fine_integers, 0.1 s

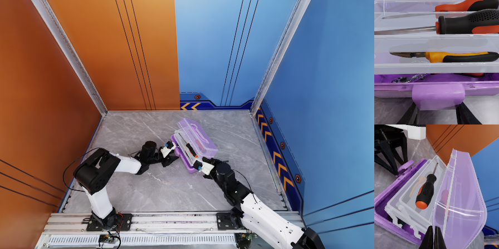R 253 -155 158, 85 42 -32, 51 -50 69, 4. L 333 5 64, 40 -81 -43, -89 -45 1, 46. Camera -131 -65 883, 65 0 -76, -1 -100 0
25259,-15498,15801,19202,14343,16835,366,33288,470,6413,19342,-11865,12107,4555

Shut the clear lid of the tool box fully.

24671,-13981,13664,16953,16083,15452,0,33107,579,6295,19318,-11902,11987,3816
